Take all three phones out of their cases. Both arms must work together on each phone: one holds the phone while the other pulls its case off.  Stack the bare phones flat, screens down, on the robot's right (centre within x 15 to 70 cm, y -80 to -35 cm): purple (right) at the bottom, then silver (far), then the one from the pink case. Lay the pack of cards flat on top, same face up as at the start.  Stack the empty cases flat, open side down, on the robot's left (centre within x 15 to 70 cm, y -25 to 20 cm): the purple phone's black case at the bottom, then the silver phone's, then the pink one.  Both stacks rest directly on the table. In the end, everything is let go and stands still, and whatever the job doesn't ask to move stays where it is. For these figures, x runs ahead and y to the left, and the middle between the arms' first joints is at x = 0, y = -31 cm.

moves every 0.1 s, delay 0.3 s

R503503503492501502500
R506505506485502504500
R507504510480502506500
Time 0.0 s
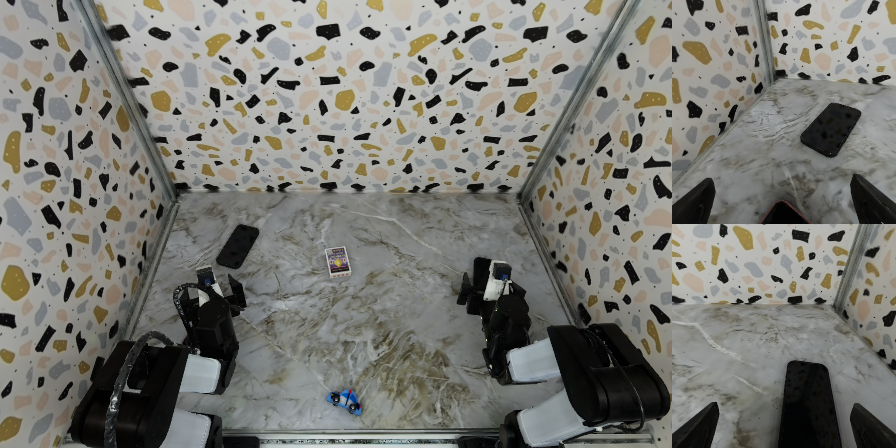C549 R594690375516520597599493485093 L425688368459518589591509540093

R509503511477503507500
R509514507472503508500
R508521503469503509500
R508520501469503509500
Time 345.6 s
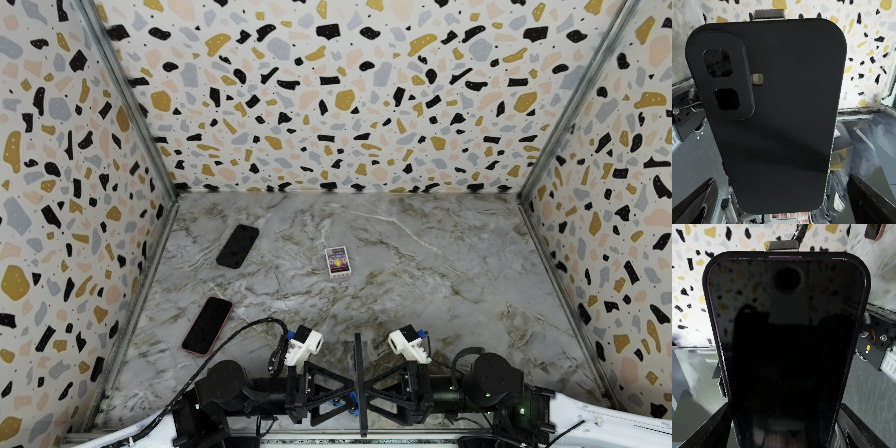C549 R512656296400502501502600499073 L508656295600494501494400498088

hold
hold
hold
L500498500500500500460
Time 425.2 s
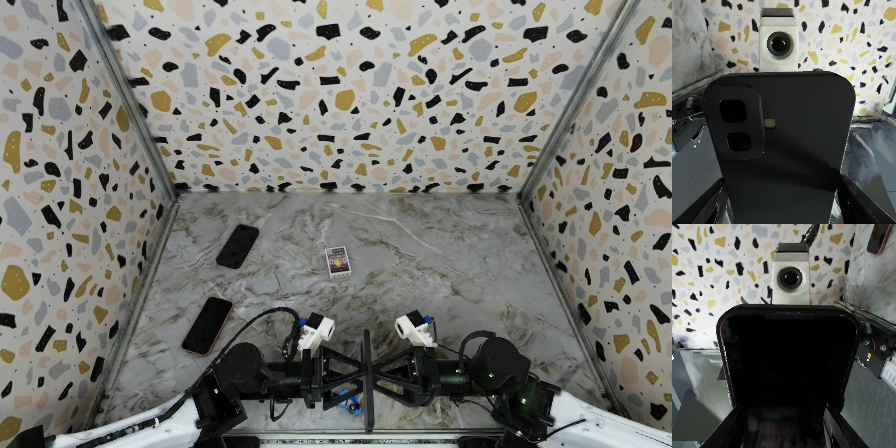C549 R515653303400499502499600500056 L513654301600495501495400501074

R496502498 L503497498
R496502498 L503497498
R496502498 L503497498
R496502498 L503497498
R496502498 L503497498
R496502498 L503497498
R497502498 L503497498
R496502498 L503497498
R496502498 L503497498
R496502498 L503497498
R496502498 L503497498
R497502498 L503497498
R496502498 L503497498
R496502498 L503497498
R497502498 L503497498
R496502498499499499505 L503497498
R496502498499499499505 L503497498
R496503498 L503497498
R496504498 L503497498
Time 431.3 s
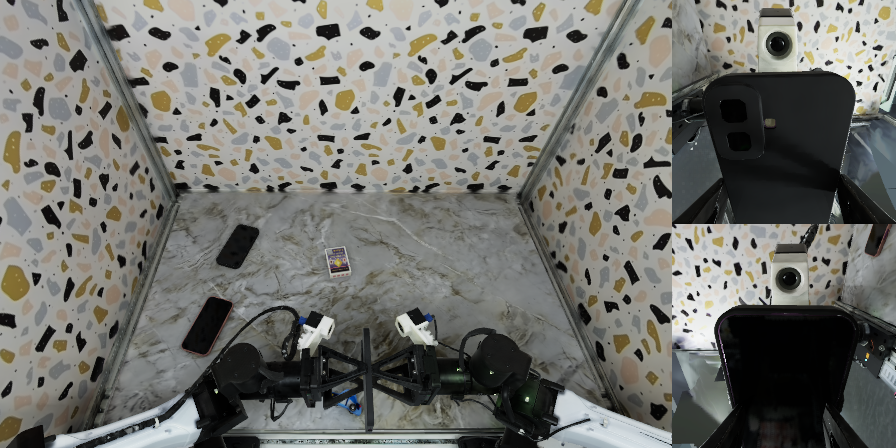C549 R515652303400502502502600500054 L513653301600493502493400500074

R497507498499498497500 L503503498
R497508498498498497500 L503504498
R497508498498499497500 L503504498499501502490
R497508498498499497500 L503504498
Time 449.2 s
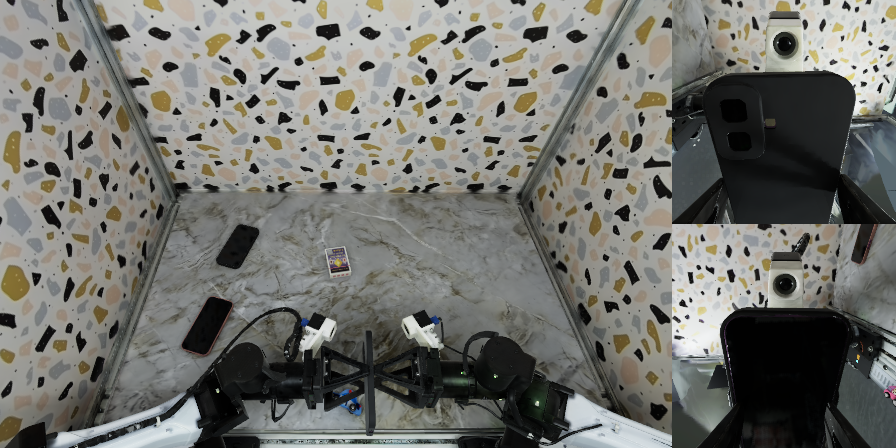C549 R517653303400506507506600500057 L514654301600495501495400502074

R500499500
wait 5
R499499500 L501500500
R498499500 L502500500
R498499500 L503500500
R497497500 L504500500
R498497501 L503500500
R498496501 L502499500
R498497501 L502500500
R498498501 L502500500
R499498501 L502501500
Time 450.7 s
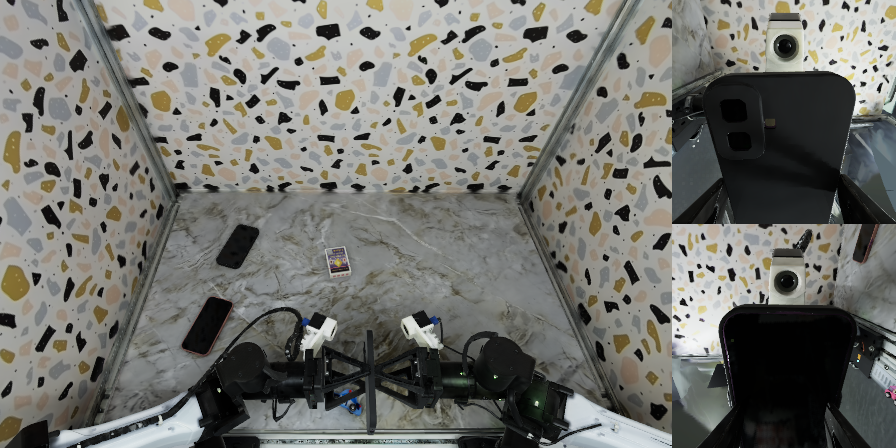C549 R516653302400506507506600501057 L514654301600495501495400502074

R499498501
R499499501
R499499501
hold
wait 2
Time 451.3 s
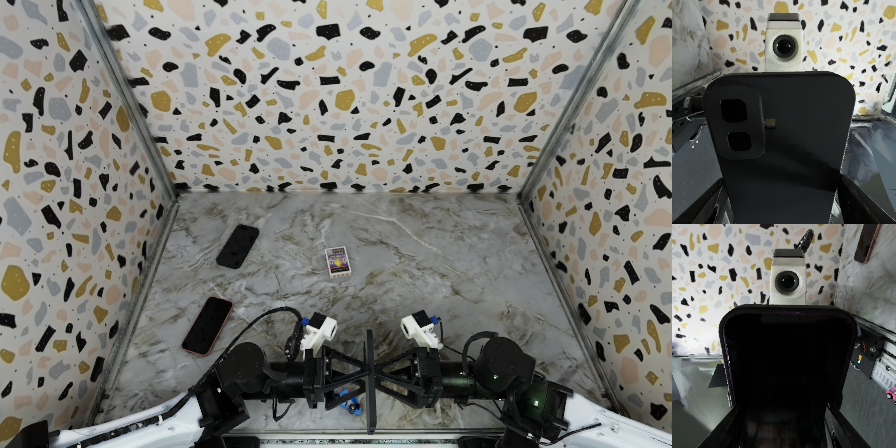C549 R516653302400505507505600501057 L514654301600494501494400501074

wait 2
R498500500 L501500499
R498500500 L502499499
R497500500 L503500498
R497501500 L504501499
R497502500 L503502499
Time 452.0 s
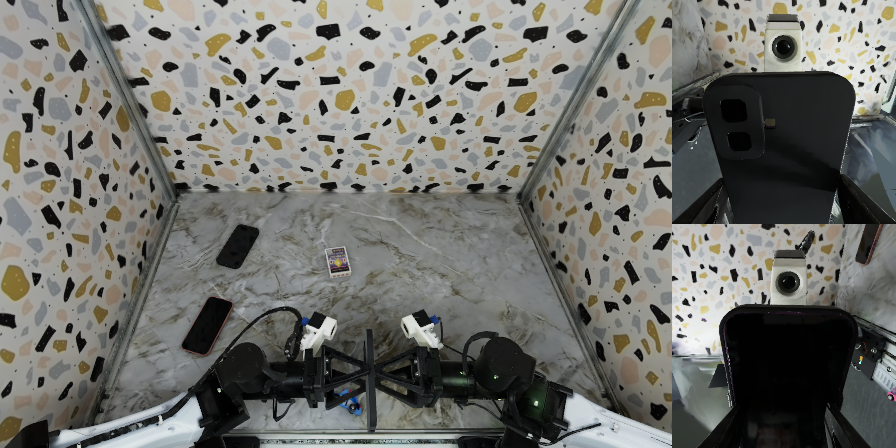C549 R516652303400504507504600501057 L514653301600494501494400501074

R497503500 L503502499
R497503500 L503502498
R497503500 L503502498
R497503500 L503503498
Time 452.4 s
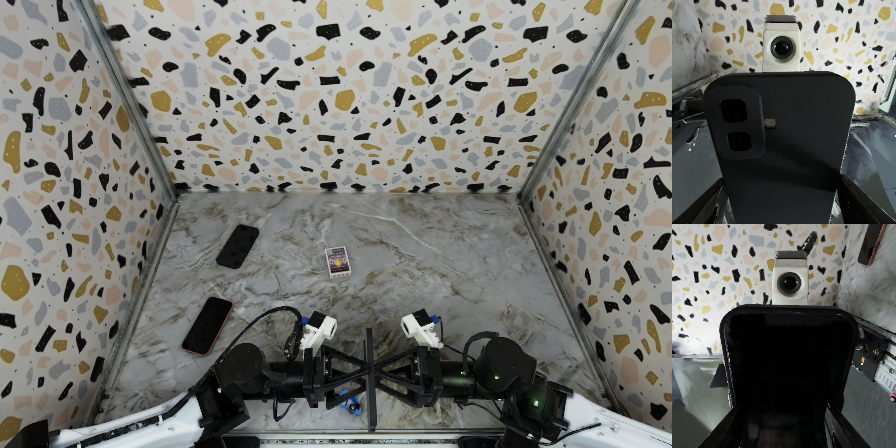C549 R516652303400504508504600502057 L514653302600492502492400500074

R497503500 L503503498
R497503500 L503503498
R497503500 L503502498
R497503500 L503503498
R497503500 L503503498
R497503500 L503503498
R497503500 L503503498
R497503500 L503503498
R496503500 L504503498
R495504500 L505503498
R495503500 L505503498
R495504500 L505503498
R496504499 L505503498
R496504499 L505503497500502502490
R495504499 L505503497499502502490
R495504499 L505503497499502502490
R496504499 L505503497499502502490
R496504499 L505503497499502502490
R495504498 L505503497499502502490
R495504498 L505503497499502502490
R495504498 L505503497499502502490
R496504498 L505503496499503502490
R496504498 L505503496499503502490
R496504498499498498504 L505503496499503502490
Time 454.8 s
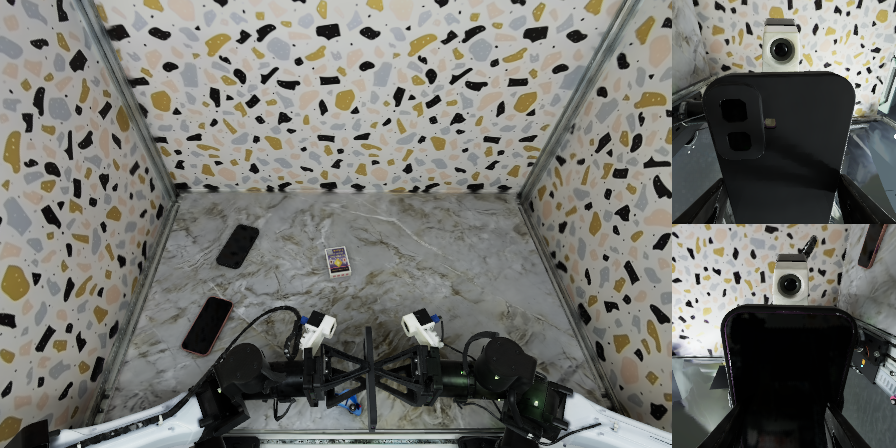C549 R516651303400503509504600502057 L514652302600492503492400500074

R495504498 L505503497499503502490
R495504498 L505503497499503502490
R496504498 L505504497499503503490
R496504497499498498500 L505504496499503503490
R495504497499498498500 L505504497499502503490
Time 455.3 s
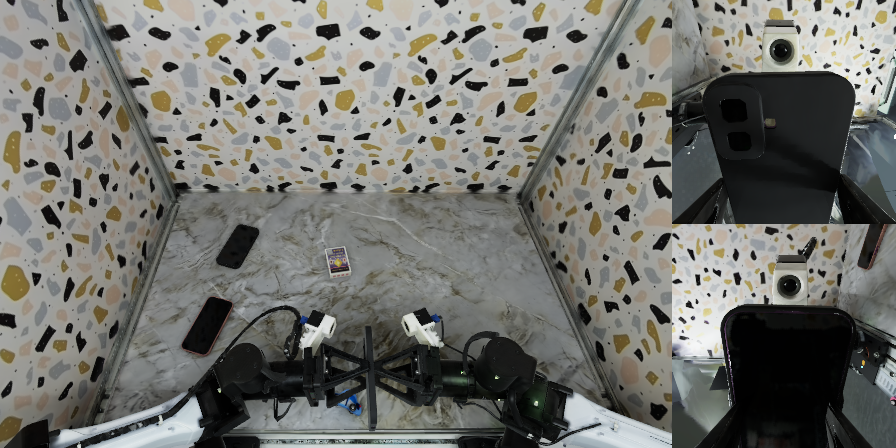C549 R516651303400503509504600502059 L514652302600492503492400500074

R495504497499498498500 L505504497499502503490
R496504497499498498500 L505504496499503503490
R495504497499497498500 L505504496499503503490
R495504497499497498500 L505504496499503503490
R495504496499497498500 L505504496499503503490
R496504497499498498500 L505504496499503503490
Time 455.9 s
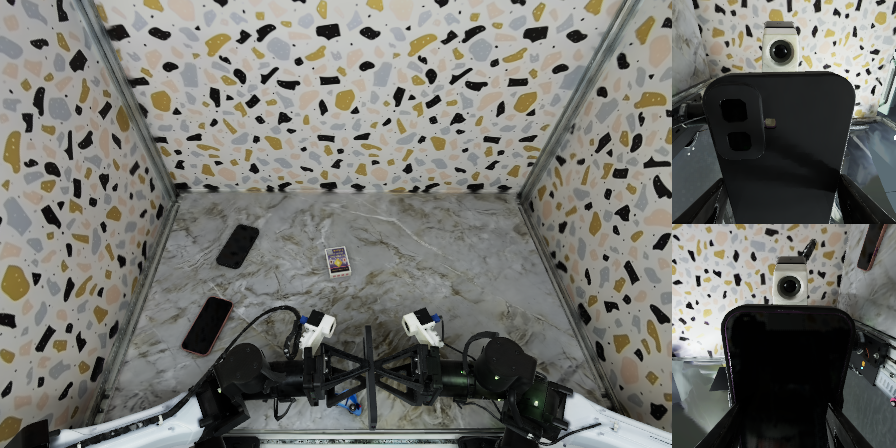C549 R516651304401503510504600502059 L514652302600492504492400500074

R496504497499498498500 L505504496499503503490
R495504497499497498500 L505504496499503503490
R495505496499497498500 L505504496499503503490
R496504496499497498500 L505504496499503503490
R496504497499497498500 L505504496499503503490
R495505497499497498500 L505504496499503503490
R496504497499498498500 L505504496499503503490
R496504497499498498505 L505504496499503503490
R496504497499498498505 L505504496499503503490
R496504496499497498500 L505504495499503503490
R496504496499497498500 L505504495499504503490
R496505496499497498500 L505504495499504503490
R496504496499497498500 L505504495499504503490
R496504496499497498500 L505504494499504503490
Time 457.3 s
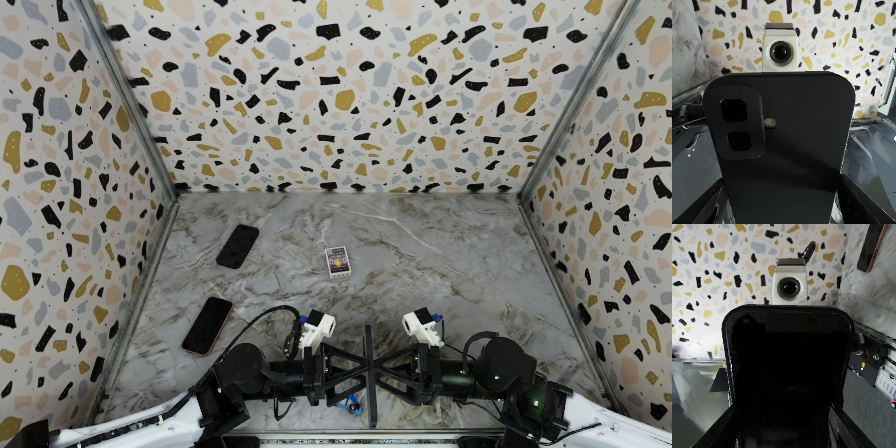C549 R516651304401503510504600502062 L514652303600492504492400499074

R496504496499497498500 L505504495499504503490
R496505496499497498500 L505504494499504503490
R496505496499497498500 L505504495499504503490
R496504496499497498500 L505504495499504503490
R496505496499497498500 L505504495499504503490
R496505496499497498500 L505504494499504503490
R496505496499497498500 L505504494499504503490
R496505496499497498500 L505504495499504503490
R496505496499497498500 L505504495499504503490
R496505496499497498500 L505504495499504503490
R495505496499497498500 L505504494499504503490
R496505496499497498500 L505504494499504503490
R496505496499497498500 L505504495499504503490
R496505496499497498500 L505504495499504503490
R496505496499497498500 L505504494499504503490
R496505496499497498500 L505504494499504503490
R496505496499497498500 L505504495499504503490
R496505496499497498500 L505504495499504503490
R496505496499497498500 L505504494499504503490
R496505496499497498500 L505504494499504503490
R496505496499497498500 L505504495499504503490
R496505496499497498500 L505504495499504503490
R496505496499497498500 L505504494499504503490
R496505496498497498500 L505504495499504503490
R496505496499497498500 L505504494499504503490
R496505496499497498500 L505504494499504503490
R496505496499497498500 L505504494499504503490
R496504496498497498500 L505504495499504503490
R496505496499497498500 L505504495499504503490
R496505496499497498500 L505504494499504503490
R496505496499497498507 L505504494499504503490
R496505496499497498507 L505504495499504503490
R496504496498497498505 L505504494499504503490
R496504496498497498500 L505504494498504503490
R496504496498497498500 L505504494498504503490
R496504496499497498500 L505504494498504503490
R496504496499497498500 L505504494498504503490
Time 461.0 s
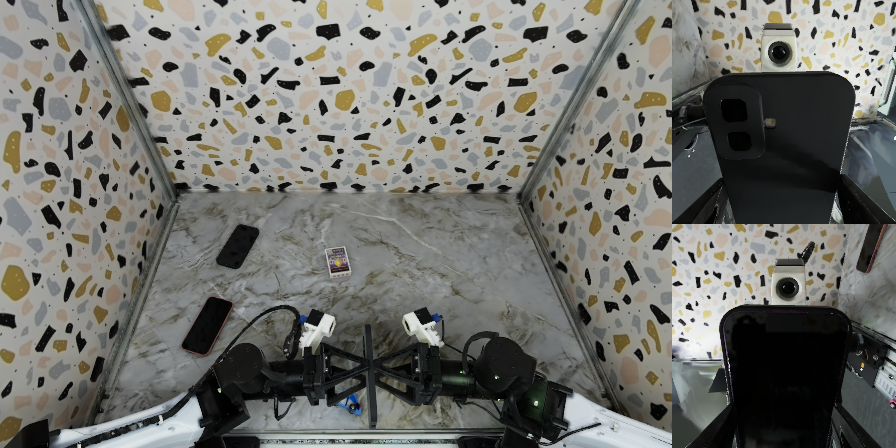C549 R516651304401504511504600502067 L514652303600492505492400499074

R496504496498497498500 L505504494498504503490
R496504496498497498500 L505504494498504503490
R496504496498497498500 L505504494498504503490
R496504496499497498500 L505504494498504503490
R496504496498497498500 L505504494498504503490
R496504496498497498500 L505504494498504503490
R496504496498497498500 L505504494498504503490
R496504496498497498500 L505504494498504503490
R496504496498497498500 L505504494498504503490
R496504496498497498500 L505504494498504503490
R496504496498497498500 L505504494498504503490
R496504496498497498500 L505504494498504503490
R496504496498497498506 L505504494498504503490
R496504496498497499506 L505504494498504503490
R496504496498497499506 L505504494498504503490
R496504496498497498506 L505504494498504503490
R496504496498497498506 L505504494498504503490
R496504496498497499505 L505504494498504503490
R496504496498497498505 L505504494498504503490
R496504496498497498506 L505504494498504503490
R496504496498497498506 L505504494498504503490
R496504496498497499505 L505504494498504503490
R496504496498497498505 L505504494498504503490
R496504496498497498506 L505504494498504503490
R496504496498497499506 L505504494498504503490
R496504496498497499505 L505504494498504503490
R496504496498497498505 L505504494498504503490
R496504496498497498506 L505504494498504503490
R496504496498497499506 L505504494498504503490
R496504496498497498505 L505504494498504503490
R495504495498495498505 L505504493498504503490
R495504493498494498506 L505504492498504503490
R494504492498492498506 L505504491498504503490
R494504491498491498505 L505504490498504503490
R494504491498491498505 L505505490498504503490
R494504491498492499505 L505505490499505503490
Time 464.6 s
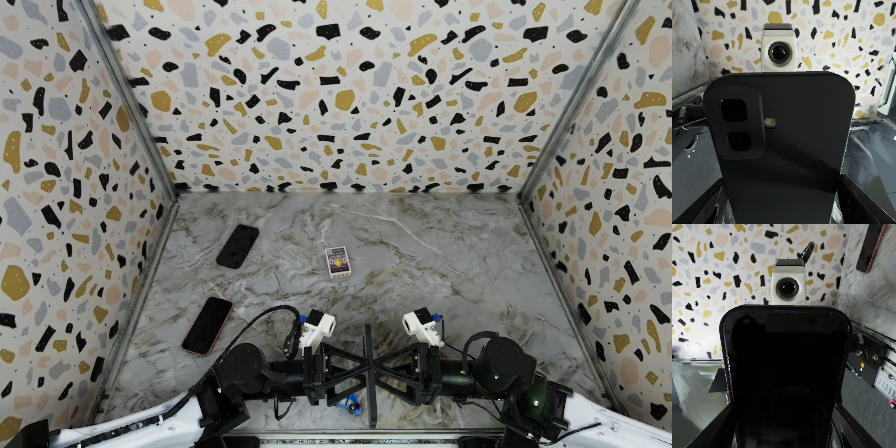C549 R516651304401504510504600502067 L514652303600492505492400499074

R494505491498492499505 L505505490499506503490
R494505491498493499505 L505505490499506503490
R494505491498493499505 L505505490499506503490
R494505491498493499505 L505505490499506503490
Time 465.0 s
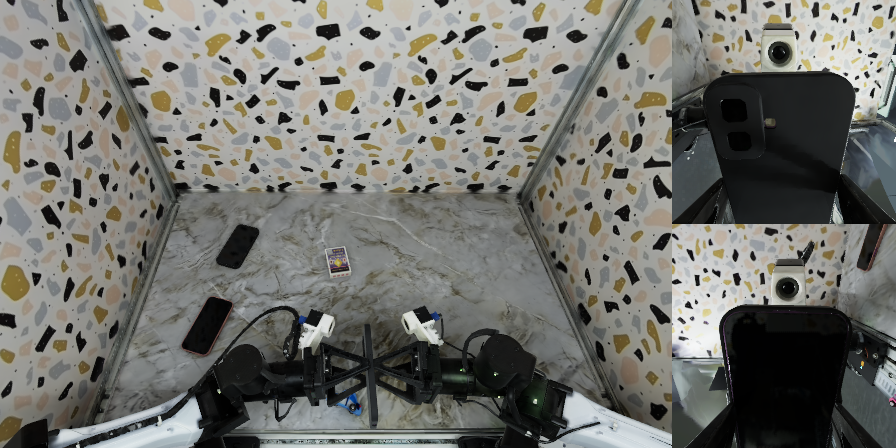C549 R516651304400504509504600502067 L514652303599492506492400499074

R494505490498493499505 L505505490499506503490
R494505490498493499505 L505505490499506503490
R494505491498493499505 L505505490499506503490
R494505491498493498505 L505505490499506503490
R494505490498493499505 L505505490499506503490
R494505490498493499505 L505505490499506503490
R494505491498493499505 L505505490499506503490
R494505491498493498507 L505505490499506503490
R494505490498493499507 L505505490499506503490
R494505491498493499507 L505505490499506503490
R494505491498493499507 L505505490499506503490
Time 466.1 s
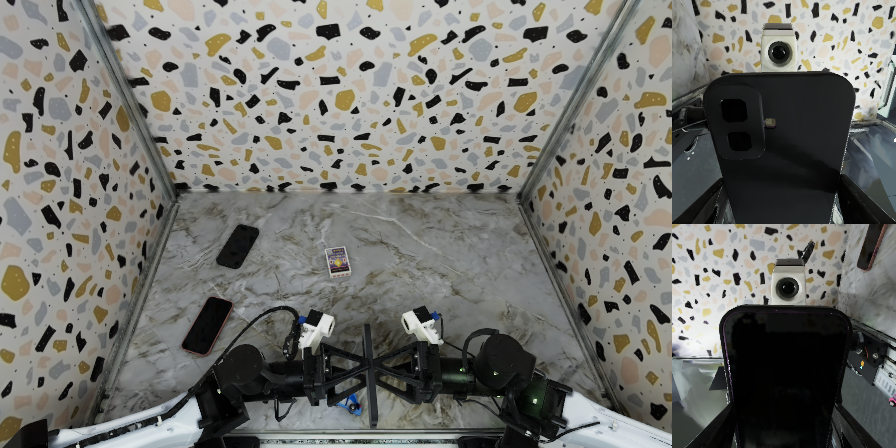C549 R516651304400504509504600502067 L514652303599492506492400499074

R494505490498493499507 L505505490499506503490
R494505490498493498507 L505505490499506503490
R494505491498493499507 L505505490499506503490
R494505491498493499507 L505505490499506503490
R494505491498493498507 L505505490499506503490
R494505490498493498507 L505505490499506503490
R494505491498493499507 L505505490498506503490
R494505491498493499507 L505505490498506503490
R494505491498493498507 L505505490498506503490
R494505490498493498507 L505505490499506503490
R494505491498493499507 L505505490498506503490
R494505491498493499507 L505505490498506503490
R494505491498493499507 L505505490498506503490
R494505491498493498507 L505505490499506503490
R494505491498493498508 L505505490499506503490
R494505491498493499508 L505505490498506503490
R494505491498493499508 L505505490498506503490
R494505491498493499508 L505505490498506503490
R494505491498493499508 L505505490498506503490
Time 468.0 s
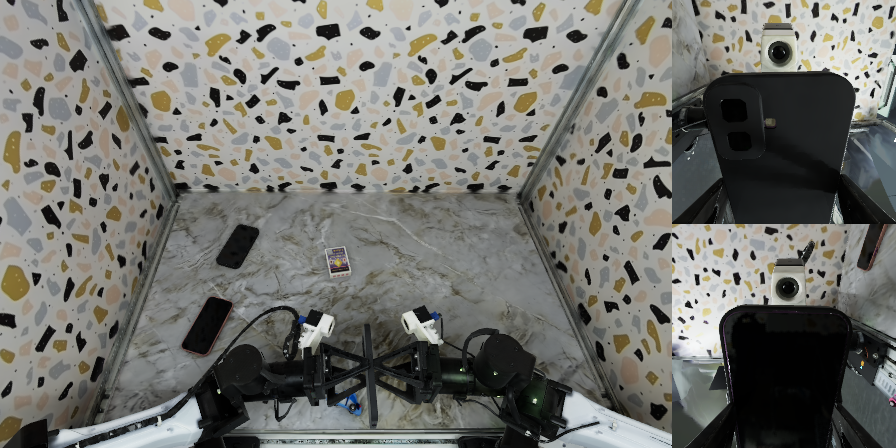C549 R516651304400504509504600502067 L514652303599492506492400499074

R494505490498493498508 L505505490498506503490
R494505491498493498508 L505505490498506503490
R494505491498493499508 L505505490498506503490
R494505491498493499508 L505505490498506503490
R494505491498493498508 L505505490498506503490
R494505491498493498508 L505505490498506503490
R494505491498493499508 L505505490498506503490
R494505491498493499508 L505505490498506503490
R494505491498493498508 L505505490498506503490
R494505491498493498508 L505505490498506503490
R494505491498493499508 L505505490498506503490
R494505491498493498508 L505505490498506503490
R494505491498493498508 L505505490498506503490
R494505491498493499509 L505505490498506503490
R494505491498493499509 L505505490498506503490
R494505491498493498509 L505505490498506503490
R494505491498493498509 L505505490498506503490
R494507491498493498507 L506506490498506503490
R495503491499494499500 L505499489500506500490
R496497490500494502500 L504493489501506498490
R496493490501494503500 L503489489502506496490
R496492491501494504500 L503487490502506496490
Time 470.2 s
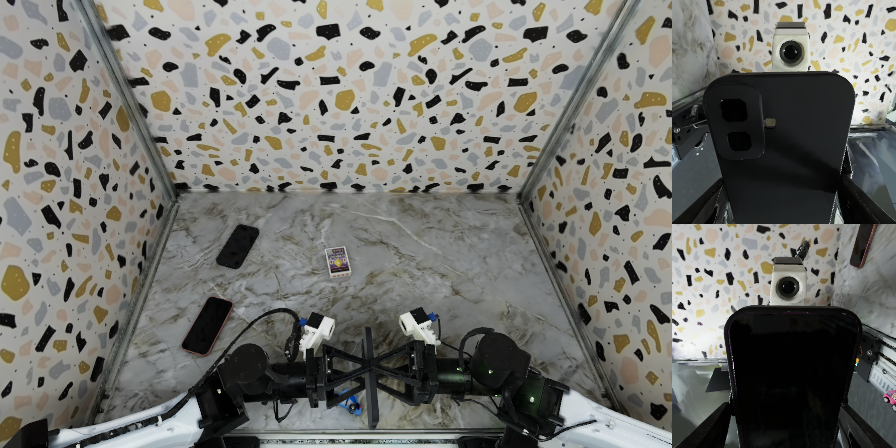C549 R515654304401507508508600500076 L515656303600497506497400502074

R496491491502494504500 L503487490502505495490
R496491491502494504500 L503487490502506495490
R497490491502494505500 L503486490503506495490
R497489491502495505500 L503485490503505495490
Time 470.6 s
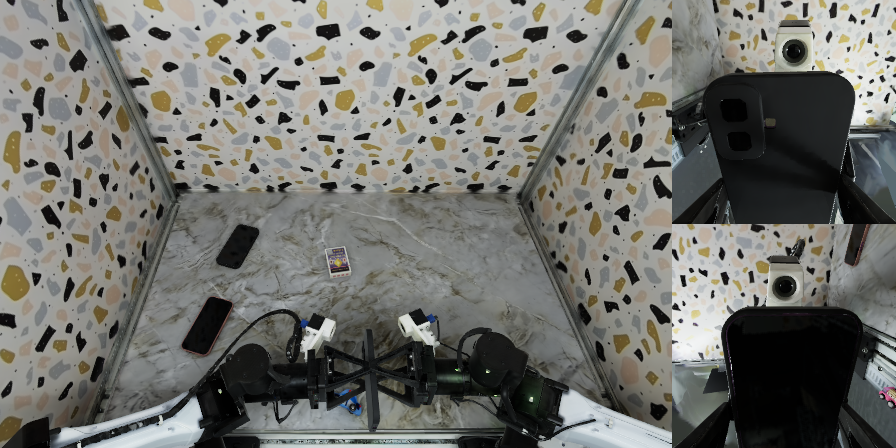C549 R515655304401509507509600499077 L515657303600499506499400503074

R496489491502495505500 L502485490503505495490
R496489491502495505500 L502485490503505495490
R497488492502495505500 L502484491503505494490
R497488492502495505500 L502484491503505494490
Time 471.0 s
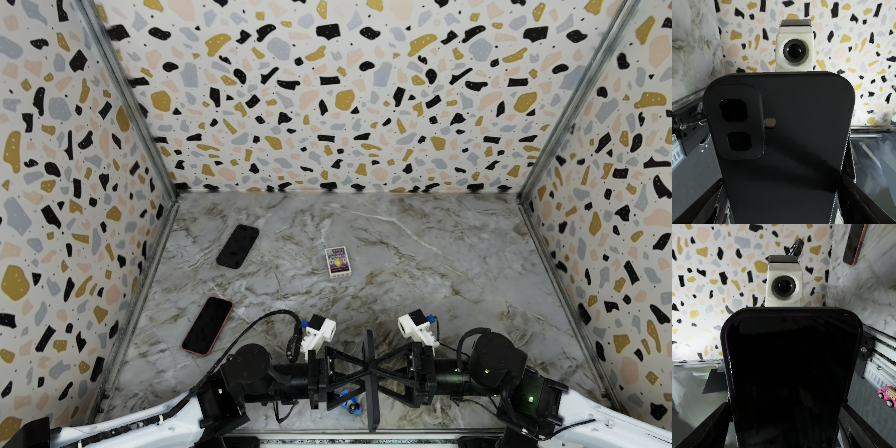C549 R515656304401510507510600499077 L515657303600499506499400503074

R497488492502495506500 L502484491503505494490
R497488492502495506500 L502483491503505494490
R497487492502495506500 L502483491503505494490
R497488492502495505500 L502483491503505494490
R499487492502495505511 L499484492503505494490
R502487492502495506511 L497484493503505494490
R505488492502495505506 L494483494503505494490
R508488493502495505500 L492484496503504494490
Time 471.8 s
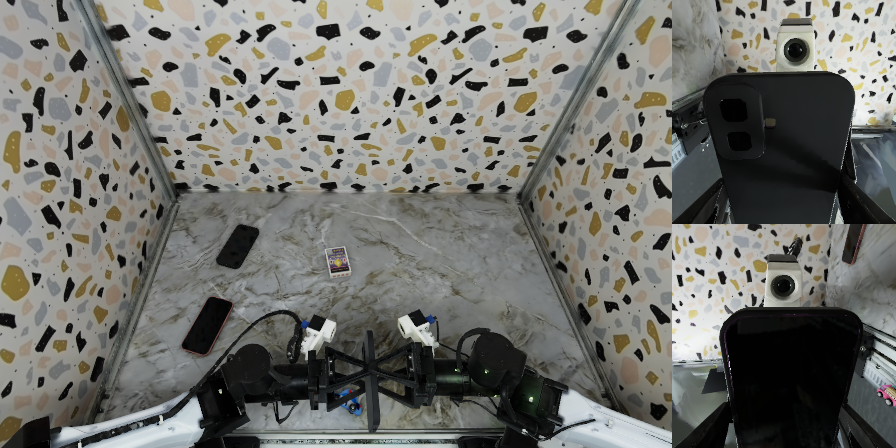C549 R515656304401510507510599499079 L515658303600500505500400503074

R508491495501498505500 L492484496503504494490
R509494496501500504500 L494487498502502495490
R507498497500505504500 L496491498501502496490
R504504498498508504500 L497494499501501497490
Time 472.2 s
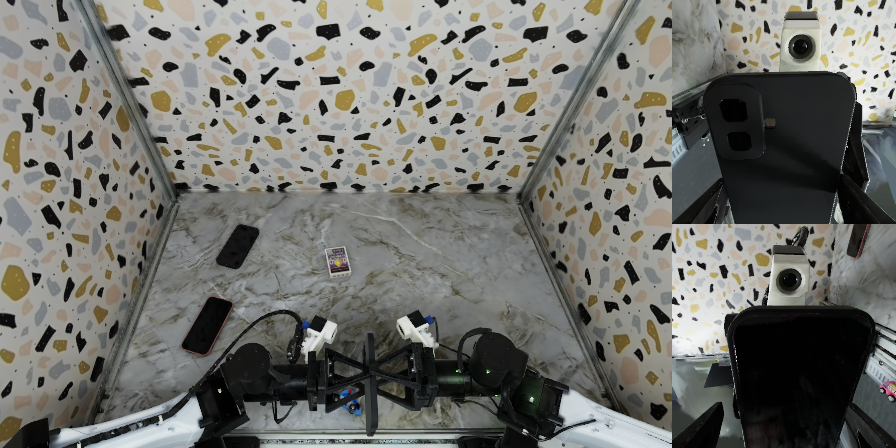C549 R515655302400508504508600499087 L515657301600499502499400503074

R503508500497508502500 L497494499
R503507505497507501500 L497495500
R504503508498506502500 L498496500
R504503506499504502500 L498498500
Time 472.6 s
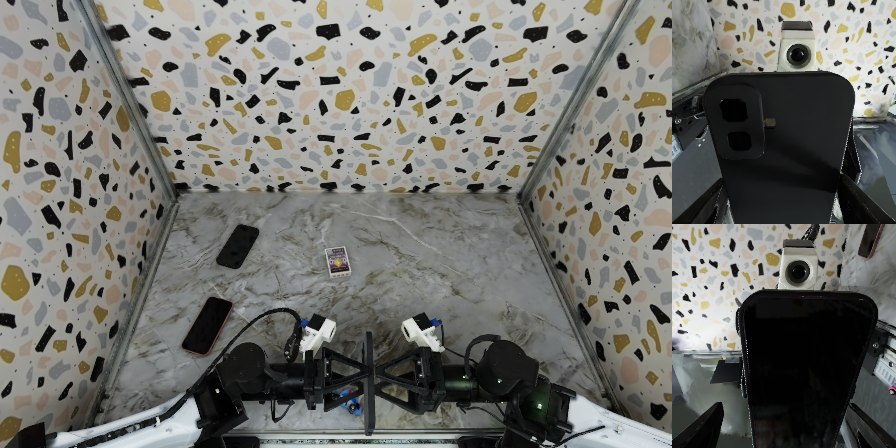C549 R517653300400504505504600501087 L514656301600497501497400501074

R504503503
R504503502
R503502501 L500503500
L500504500
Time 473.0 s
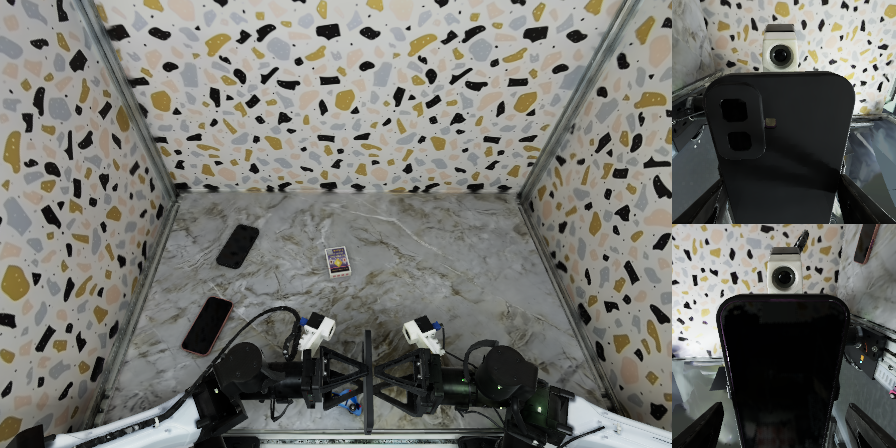C549 R517653301401504510504600499087 L514654301600495501495400500074

L500504500
L500504500
L500504500
L500504500
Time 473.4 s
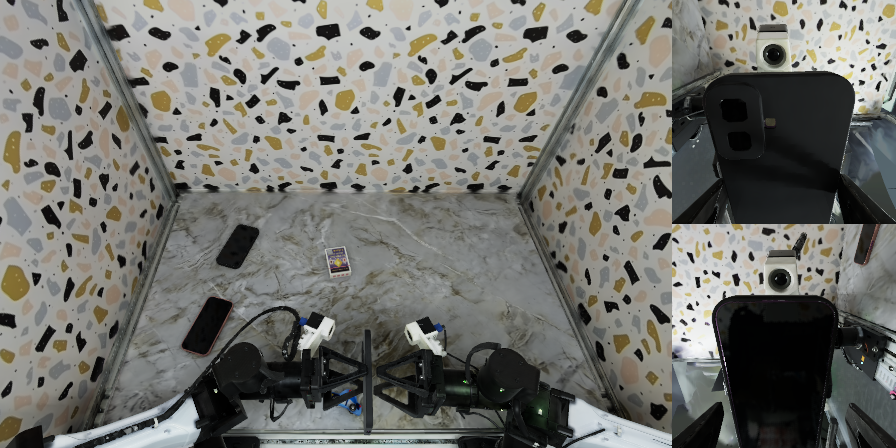C549 R517654301401503510503600499087 L513653301600494501494400500074

L500503500
L500503500
hold
hold
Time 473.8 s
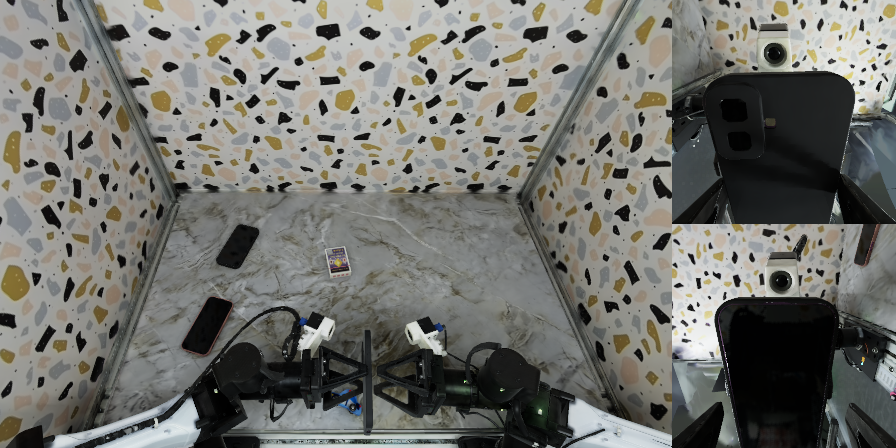C549 R517654301401503511502600499087 L513654301600494501494400501074

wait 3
R499499495
R498499490
R498499487
R498500487
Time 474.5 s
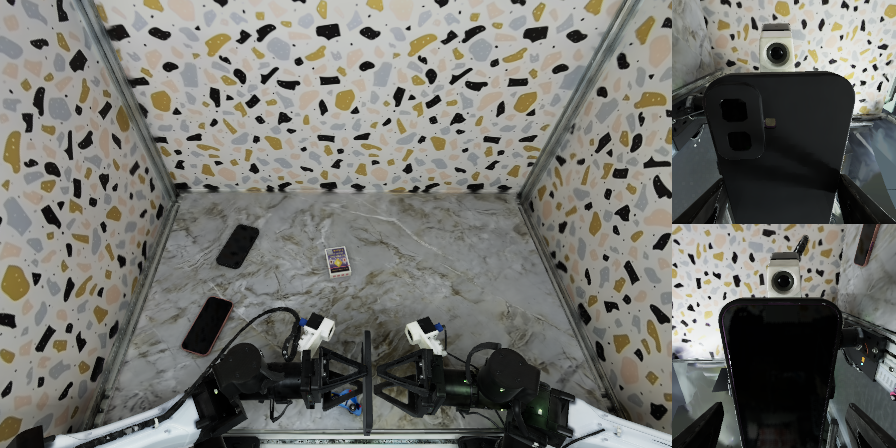C549 R517654301401503511502600499087 L513654301600495501495400501074

R498502491
R498503493499502497500
R498504494499502497500
R499503494499502497500
